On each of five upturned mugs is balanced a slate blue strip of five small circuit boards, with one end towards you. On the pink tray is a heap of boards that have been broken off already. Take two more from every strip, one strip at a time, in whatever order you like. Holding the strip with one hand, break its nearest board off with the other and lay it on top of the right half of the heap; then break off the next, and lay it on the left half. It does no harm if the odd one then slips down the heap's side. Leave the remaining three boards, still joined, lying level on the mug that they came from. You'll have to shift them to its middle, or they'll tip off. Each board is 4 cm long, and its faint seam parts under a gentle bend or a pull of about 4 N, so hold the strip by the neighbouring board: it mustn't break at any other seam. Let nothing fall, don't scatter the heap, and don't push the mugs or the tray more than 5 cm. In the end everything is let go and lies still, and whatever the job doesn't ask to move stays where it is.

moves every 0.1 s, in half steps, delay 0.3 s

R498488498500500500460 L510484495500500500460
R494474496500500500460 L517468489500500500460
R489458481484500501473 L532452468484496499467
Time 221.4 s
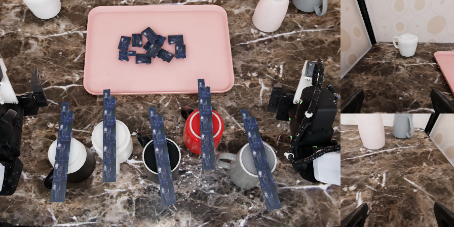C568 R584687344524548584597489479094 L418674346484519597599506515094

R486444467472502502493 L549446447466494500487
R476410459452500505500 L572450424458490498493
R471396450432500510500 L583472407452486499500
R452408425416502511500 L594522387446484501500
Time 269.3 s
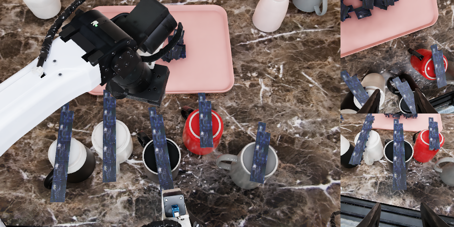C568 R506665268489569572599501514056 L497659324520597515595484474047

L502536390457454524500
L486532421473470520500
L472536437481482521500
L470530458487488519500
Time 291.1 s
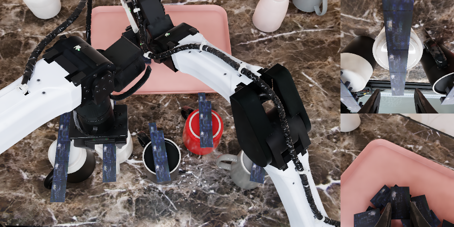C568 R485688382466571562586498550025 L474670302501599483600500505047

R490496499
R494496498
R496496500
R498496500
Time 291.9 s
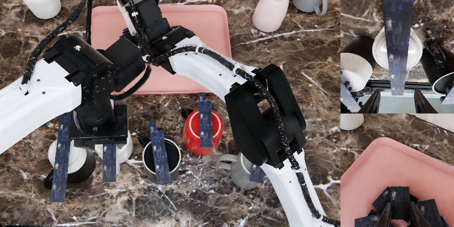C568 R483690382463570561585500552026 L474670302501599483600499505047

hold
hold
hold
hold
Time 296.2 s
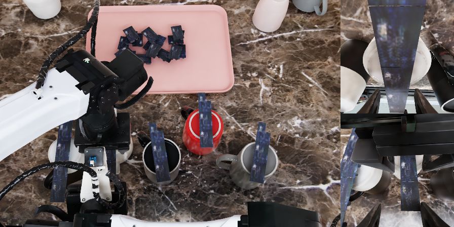C568 R472676287491571570600507505056 L474678302501599483600500506047

R529510510507500486500
R527508511507502486500
R525506509507502488500
R516502507505502490500
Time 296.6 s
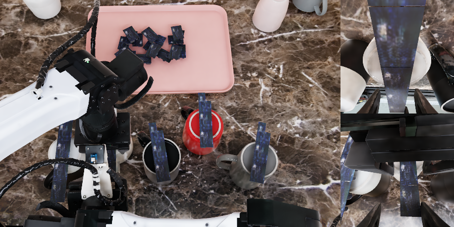C568 R472677288491571570600507506056 L474678302501599483600500506047

R512502505504502492500
R508504504
R504502502
hold
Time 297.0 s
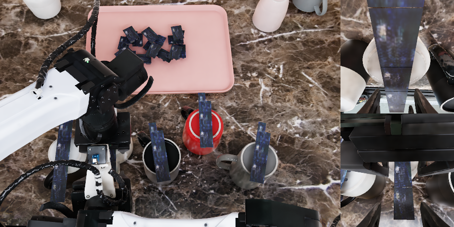C568 R474677289494569572600502506056 L474678302501599483600500506047

hold
R498498498
R496498498
R496498498
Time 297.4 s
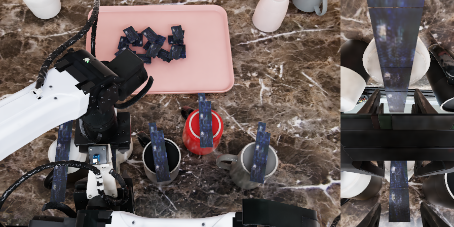C568 R476678290497569572600499505056 L474678302501599483600500506047

R496498498
R496498498
R496498500
R496498500
R498498500498500502460 L498500498500500500460
R498498500498500502460 L500500500500500500460
R498498498498500502462 L500500500500500500472
R498498498498500502475 L500500500500500500475
R498498498498500502475 L500500500500500500475
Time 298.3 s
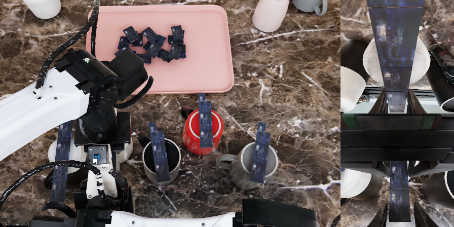C568 R476678290497569572600499505032 L474678302501599483600500506027

R498498500500500502475 L500500500500500500475
R498492498510500503490 L500494500
R498486496518500503490 L500488500
R498472500542502508490 L500486500
R500460506563506512490 L498486498
R506470498569506508490 L500492500
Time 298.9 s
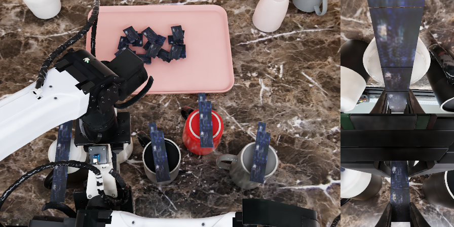C568 R476677290497568573600499505025 L474678302501599483600500505025

R512478491566504506490 L500496502
R524472471542504500490 L502492500
R535466452520502491490 L502486500
R559454445497496490490 L503484484502498498490
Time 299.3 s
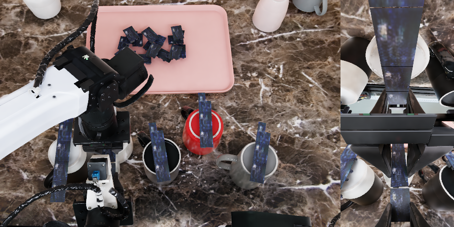C568 R475676288496552585600501504025 L474676301500598482600501505025

R577450444483488491490 L504482468502494498490
R613442476469480492490 L506488458504496496490
R630426505460474494490 L503492452506498496490
R624434563462480498490 L500504466504498496490
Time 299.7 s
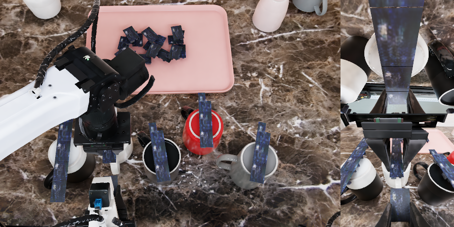C568 R479673281495545589600499506025 L474676301500598482600501505025

R602450608468486498490 L503514484504498494490
R576482642476486495490 L500518494504496496490
R555502651480480493490 L498518496
R529508657486472497490 L500508498504496496490
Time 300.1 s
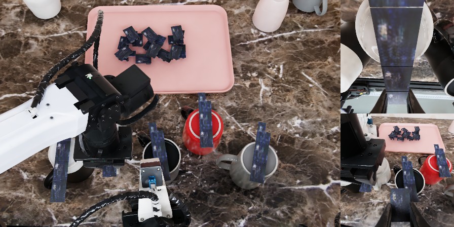C568 R499659286489559580599504511025 L475676294499598482600501504025

R509504662490464501490 L502502500504498496490
R481504667496460504490 L502498500504498496490
R460510675502460506490 L502498500504498496490
R440524678508466506490 L500498500504498496490
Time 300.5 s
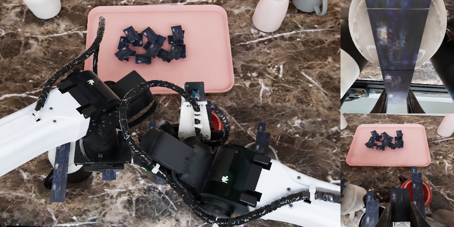C568 R515658314495568573600502505025 L474678293499598481600502504026

R436528678512472507490 L500498500504498496490
R439542668514478507490
R447550659514484507490
R455560625514488507490
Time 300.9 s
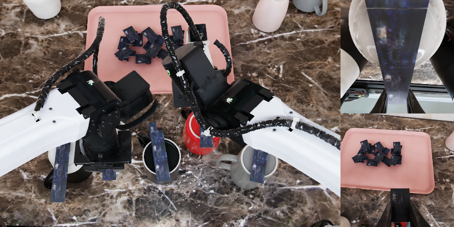C568 R517665342492572569599500512025 L474678293499598482600501504026

R461562592512490507490
R467548554510490507490
R470534534510490507490
R475522521508492508490
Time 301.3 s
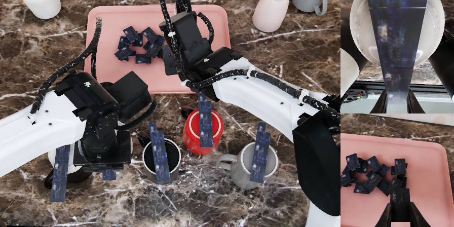C568 R513679365491571569599498514025 L474678293501599483600500505026

R483522515506492506490
R486518509504494506490
R488510507504494504490
R488504505504494504490
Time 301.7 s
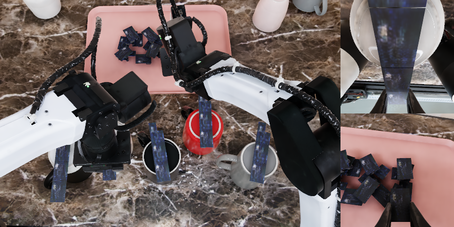C568 R511687369490571570599498516026 L474678293501599483600500505026

R488504503504494504490
R488504503504494504490
R488504503504494504490
R492506500502494504490
